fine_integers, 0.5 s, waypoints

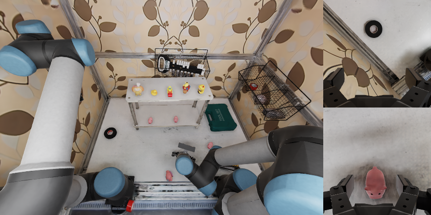R 186 -63 39, 48 -15 -86, -31 -95 0, 60. L 322 483 439, -1 0 -100, -68 -73 1, 85. Camera -132 81 880, 65 -1 -76, 0 -100 1
18558,-6338,3946,29216,-4678,7881,6003,32172,48254,43874,29156,-11517,-168,8496

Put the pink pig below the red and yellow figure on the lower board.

19011,-6432,2629,29216,-4681,7866,5959,32170,48251,43873,29162,-11519,-173,8494
